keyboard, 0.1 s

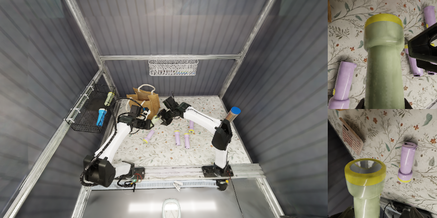R -43 673 441, -64 76 11, 64 61 -46, 55. L -105 684 404, 51 80 33, 86 -42 -31, 34. Camera 875, -1 77 63, 100 1 0

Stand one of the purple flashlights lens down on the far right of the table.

R> d21 f8 w6 i1 q1 l4 x1 L> a17 r17 w5 i2 q2 j3 x16
